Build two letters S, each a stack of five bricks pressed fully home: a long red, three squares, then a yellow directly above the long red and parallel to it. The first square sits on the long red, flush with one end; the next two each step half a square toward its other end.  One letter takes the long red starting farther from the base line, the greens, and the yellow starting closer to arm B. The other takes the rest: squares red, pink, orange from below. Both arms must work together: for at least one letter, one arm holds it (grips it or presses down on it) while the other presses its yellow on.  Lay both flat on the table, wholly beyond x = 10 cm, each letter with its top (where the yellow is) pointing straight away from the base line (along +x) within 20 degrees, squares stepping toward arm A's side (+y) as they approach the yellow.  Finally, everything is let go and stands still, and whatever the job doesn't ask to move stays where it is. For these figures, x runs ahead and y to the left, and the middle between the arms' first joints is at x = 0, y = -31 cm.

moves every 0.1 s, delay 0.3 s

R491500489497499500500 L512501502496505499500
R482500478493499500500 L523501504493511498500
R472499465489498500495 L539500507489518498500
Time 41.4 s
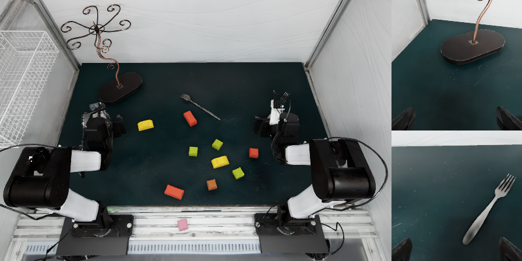C560 R567697381495548588600505504093 L408693379475542587596502527094

R469498459487499500495 L550496511487523498500
R465503449483500499492 L560498511482527499500
R463510439478500498495 L565503508478530500500
R462514431474501497493 L567507505476532503495
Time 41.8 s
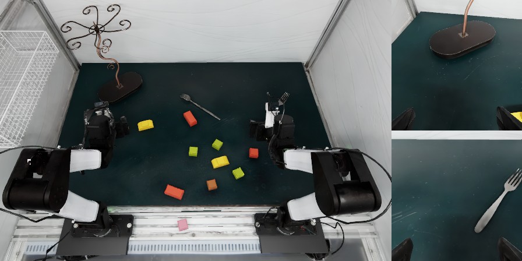C560 R558694374490553585600505509089 L417693381487550586599502514094

R466515430473503495495 L567514501474532504495
R467511432474504494493 L566520498472533507500
R468506435476505494495 L565520496472533509500
R470502435477506493493 L565517495473533511500
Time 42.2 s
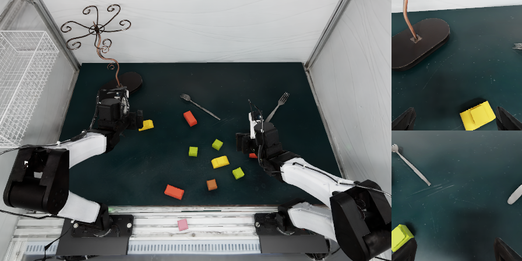C560 R541695355484568572598506516081 L437690387511563576599502483090

R472502436478507493495 L563515494474533512500
R472503437478507491493 L562515492475533514500
R473503437478507491495 L559516490475533516500
R471501438479506491493 L555516488476532517495
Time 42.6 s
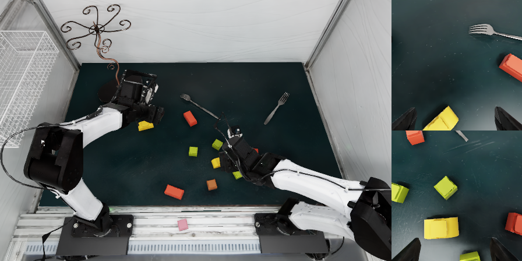C560 R524695334483583553597506522072 L460692391527580554587503452090

R469499438479505491495 L551516487477531518495
R466499436479504491493 L541516484480527518500
R466500435478503491495 L532516482481524518500
R468500436479502490493 L517519477484517515500
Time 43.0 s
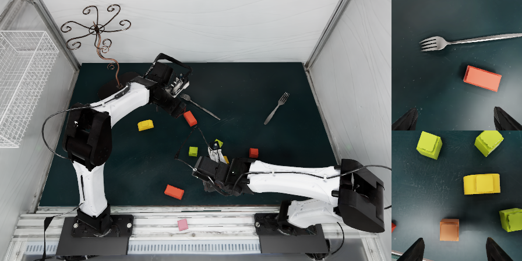C560 R509696315488593535597504523064 L482693395529591531567504426085

R470499439479502490495 L506521477487511512500
R475499445481501490495 L494519476489506510500
R480499450483501490500 L493513485493503507500
R491503462488501491500 L494508494496502505500
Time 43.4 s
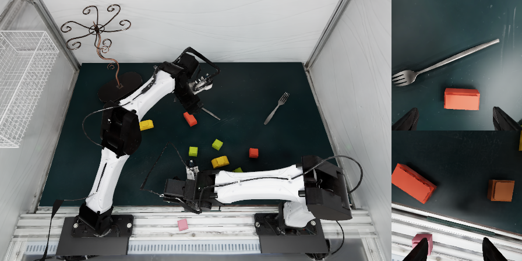C560 R491696294493599514597504525055 L494696392522596514549502413085

R499507472491501492500 L496506496497501504500
R507506485495502493500 L496506497497501503500
R508503492497502494500 L496507496497501503500
R507500496498502495500 L496508496497501503500
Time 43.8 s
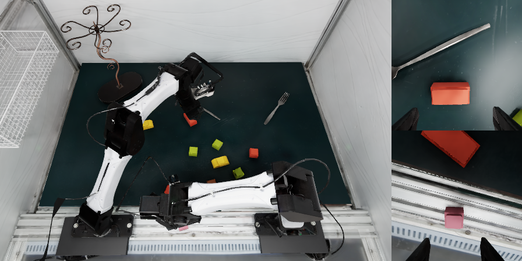C560 R484697283496600502596503526054 L494697390520597512548501412085

R507500497499501495500 L498505498
R507500497499501495500
R507500498500501495500
R506500498500500496500 L500498500
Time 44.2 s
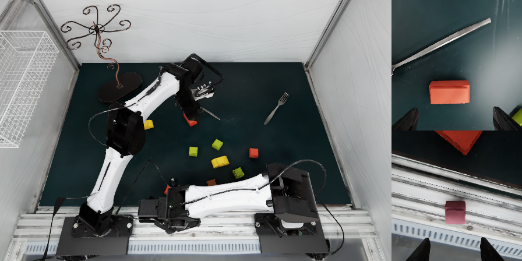C560 R485697282498600500597502525054 L493699389517598509547500412085

R504500498
R502500499
hold
hold
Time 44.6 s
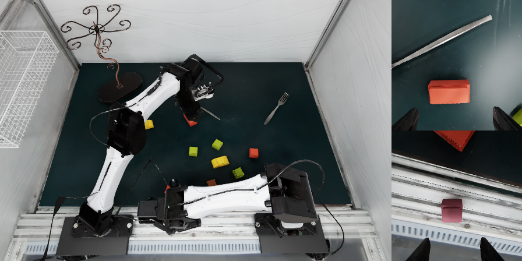C560 R486697281501600500597499524054 L493699389517598508547500412085

hold
hold
hold
R497504500 L497503503501498499500
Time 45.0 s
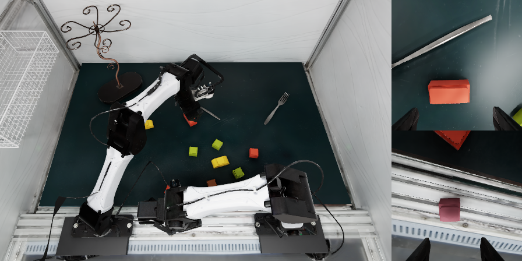C560 R487697281502600500597498524054 L493699389517598508547500412085

R495508500 L494507506501495499500
R493519499 L491516507501495499500
R491528499 L490518510502496499500
R493529499 L493516510502496498500
R498528500 L497512510503497498500
R499523501 L500511508503498498500
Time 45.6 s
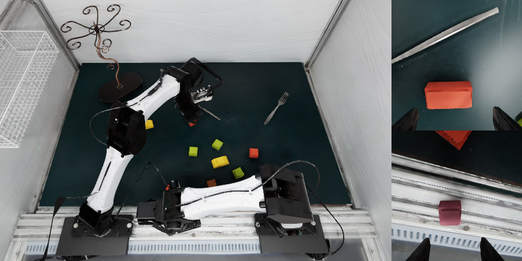C560 R485701281503600500597498525054 L490706389515599507549498413085

R499521501 L501513505502498498500
R499517501 L500512504
R501515501 L500509504
R501510501 L500506504
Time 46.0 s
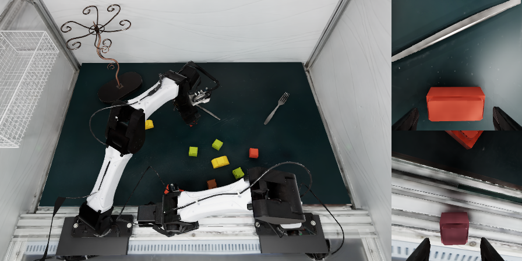C560 R484708281502600500597498525054 L490710391516598508549499413085

R502508501 L499505502
R503507501 L498505501
R504506501 L498504500
R505506501 L498503501
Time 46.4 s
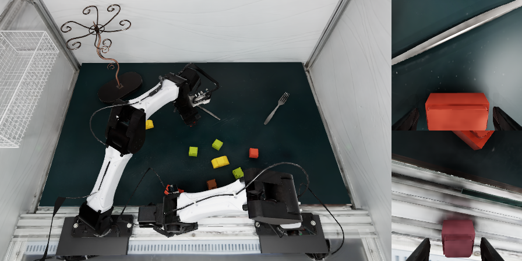C560 R483710281501600500597499525054 L490711391517598510549500413085

R505506501 L498503501
R505505501 L498503500
R502503501 L498502500
hold
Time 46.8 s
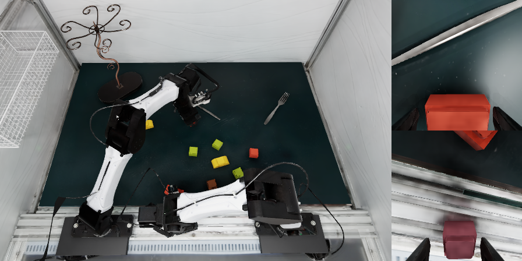C560 R484711281501600500597499525054 L490711391517598510550500413085

hold
hold
hold
hold
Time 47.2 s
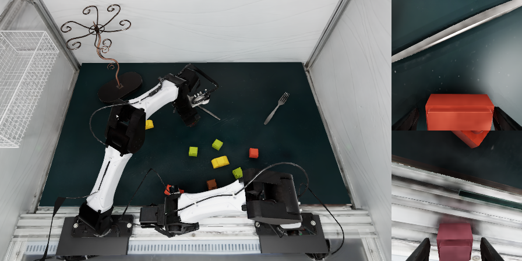C560 R484712281501600500597499525054 L489712391517598510551500414085

R501499500500500500482 L501499500500500500482
R501499500500500500482 L501498500500501500482
R500499500500500500484 L501499500500501500485
R500499500500500500493 L501499500500501500494
R500499500500500500466 L500499500500500500460
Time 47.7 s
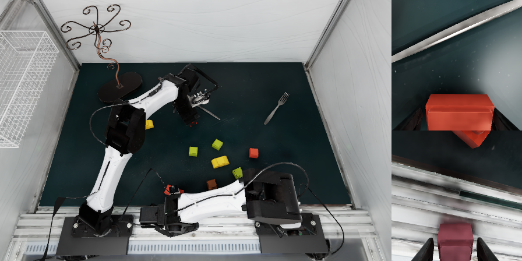C560 R485712281502600500597499525036 L490712391517598510551500414068

R500498500500500500468 L500498500500500500460
R500487501500500500469 L498489496501500500460
R500475501500500500470 L495480492501501500460
R499451501500500501470 L489460483500500500460
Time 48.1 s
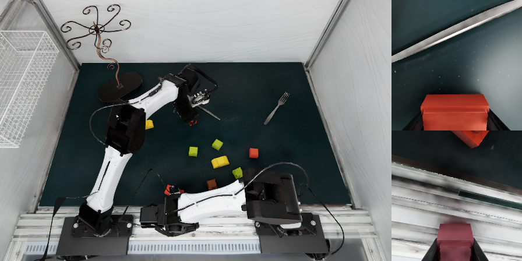C560 R485712281502600500597498525031 L490712391517598510551500414063

R496429500 L484441475
R504425508500501503490 L476436477501494501490
R517432516500502502490 L468442480500488502490
R541462535500505499490 L455469487496477506490
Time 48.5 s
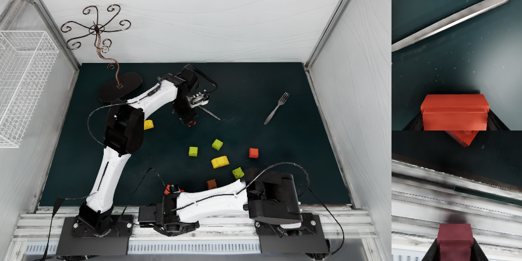C560 R484705281503600500597497525031 L487707388516598508551499414063

R554485549500506497490 L444494493492467510490
R561499557500506498490 L439508496489462511490
R560503557500505499490 L440510496489461511490
R554503556500504502490 L449508496490465509490
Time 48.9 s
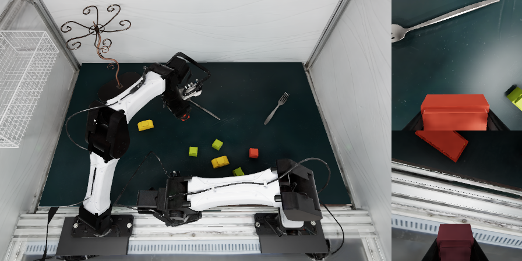C560 R491690290500600500598500518031 L478692385514598510564498423063

R549503557501502504490 L457509495490470508490
R548504558502502505490 L469508494491477507490
R548505558502501505490 L477508495493482506490
R548505558502500504490 L485507496495489505490
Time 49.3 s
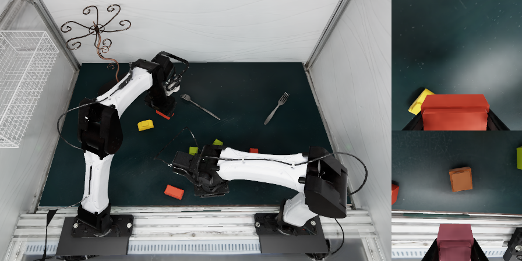C560 R515694312505600497600495503031 L461694386504600503589498454063

R548504559503499504490 L490505496497494504490
R545505557503498504490 L493504497498496504490
R544507554503498503490 L494504498498498504490
R536510546502496502490 L494504498498498504490
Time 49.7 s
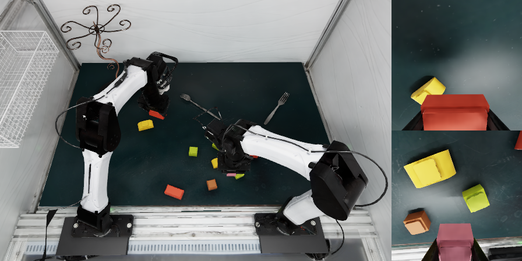C560 R531696328503600496600497493031 L458695386502600500593498463063

R528508541503496502490 L495504498498499503490
R515506532504495502490 L495504498499499503490
R506507523505495502490 L497503498
R500504516505495502490 L498502499
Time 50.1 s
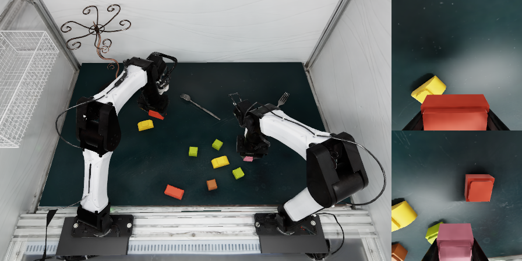C560 R547700341503600494599497488031 L457695386501600499593499465063

R499501511504496502490 L499502498
R500500508503497501490 L500502498
R500500505 L500502498
R500500504 L500501498
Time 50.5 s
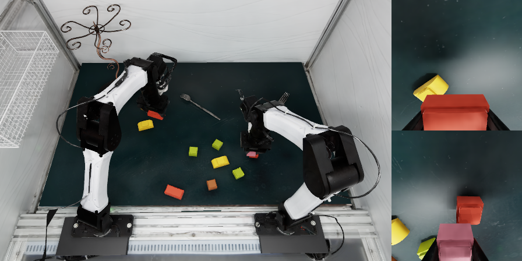C560 R548702346501600497600499491031 L456695386499600500594501465063

R500500504
R500500503
R500500502
hold
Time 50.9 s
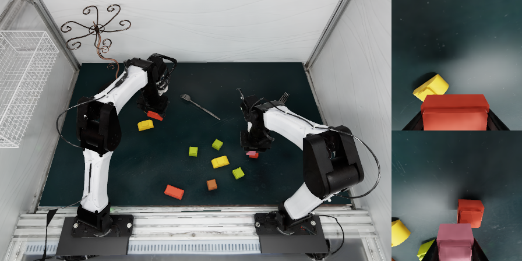C560 R548702346501600498600499493031 L456696385499600499594501465063

hold
hold
hold
hold
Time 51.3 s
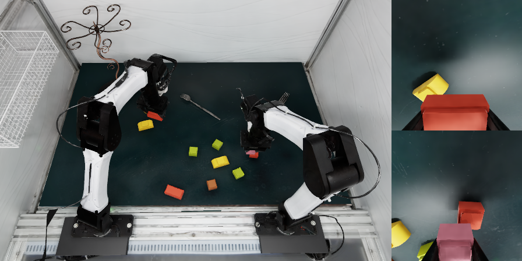C560 R548702347501600499600499493031 L456696385499600498594501465063

hold
R502503502500505500490
R504505504500509500490
R504507503500508500490
R502507502500506500490
R500505500500503500490
R500503499
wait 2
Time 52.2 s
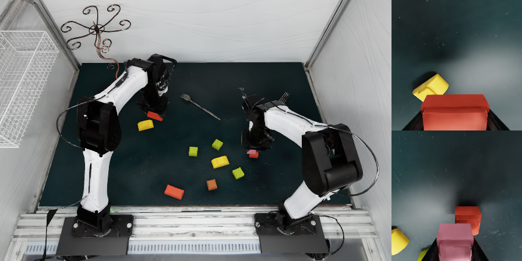C560 R549704348501600499599499488031 L456696385499600498594501465063

R500501498
R500501498
hold
hold
hold
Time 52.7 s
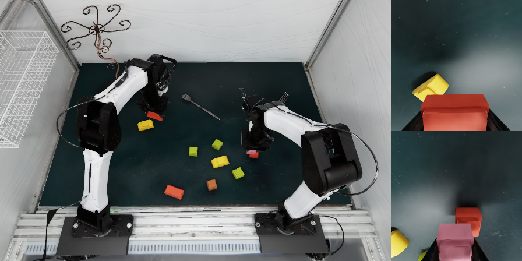C560 R549704348501600499599499487031 L456696385499600498594501465063

R500501500
R500502500
R500502500
R499502500
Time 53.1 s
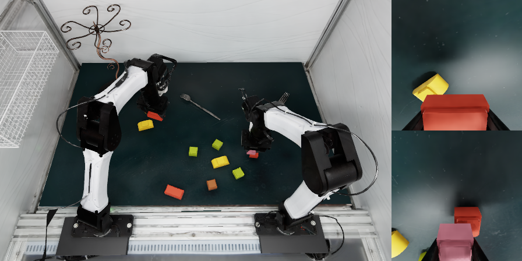C560 R549704348501600499599499486031 L456696385499600498594501465063

R499503500
R499503500
R500504500
R500503500
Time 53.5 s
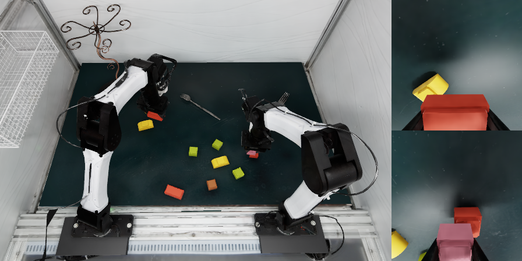C560 R549705348501600499599499486031 L456696385499600498594501465063

R499503500
R499503501
R499504500
R500504500
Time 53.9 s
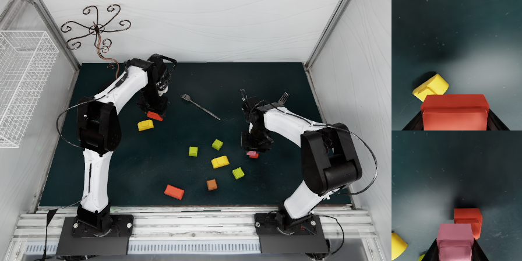C560 R549706348501600499599499486031 L456696385499600498594501465063

R500504500
R500505499
R500509498
R500514498
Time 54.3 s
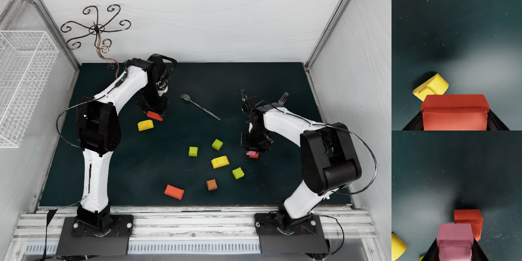C560 R549706348501600499599499486031 L456696385499600499594501465063

R500514498
R501511497
R501505497
R501500497
R501500497
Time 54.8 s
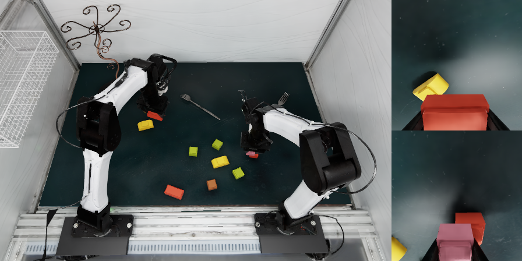C560 R549707348500600500599500486031 L456696385499600499594501465063

R501500498
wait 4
R500490499
R500479498
R495462497
R489449498502501501490
R469454488503503501490
R452466476503505501490
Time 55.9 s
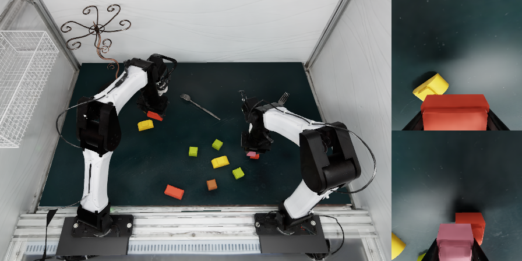C560 R549703347501600496599498486031 L456696385499600499594501465063

R439482465502507501490
R435490463501511501490
R433491467503514502490
R430491470503515502490
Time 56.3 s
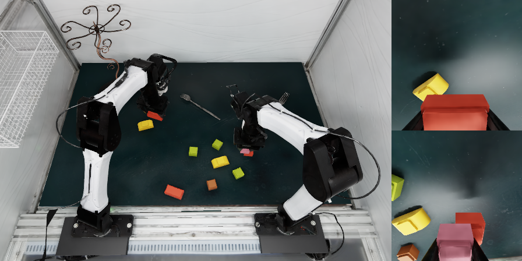C560 R533695339503600496599497488031 L456696385499600499594501465063

R429495471502516502490
R429496470502516502490
R431496469502516502490
R431495468502516502490
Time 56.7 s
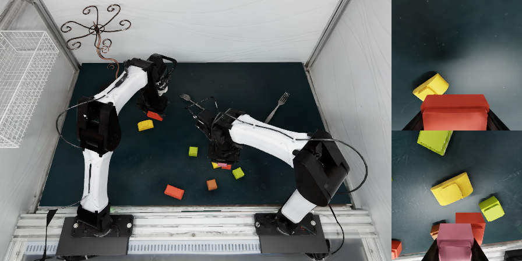C560 R513694329503600498599497483031 L456696385499600499594501465063

R436495470501515502490
R441496472501514502490
R455499477500512501490
R465502480500511501490
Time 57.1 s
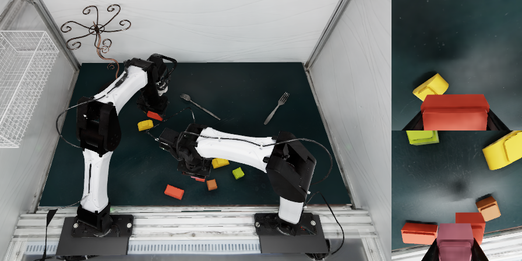C560 R488695317502600499596498474031 L456696385499600499594501465063

R480506486500508500490
R490508491500506501490
R495505496500504501490
R496501499500503502490
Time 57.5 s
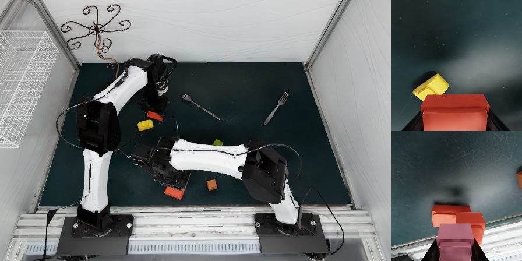C560 R477697312502600499594498467031 L456696385499600499594501465063

R497501499
R497501499
R497501499
R497501499
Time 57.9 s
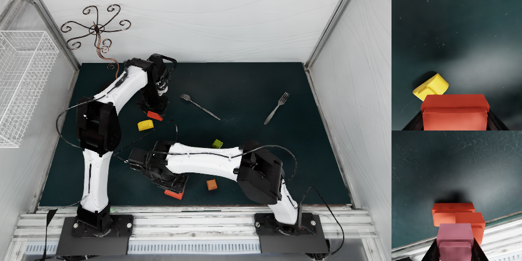C560 R477697311503600499593497464031 L456696385499600499594501465063

R498501499
R499501498
hold
hold
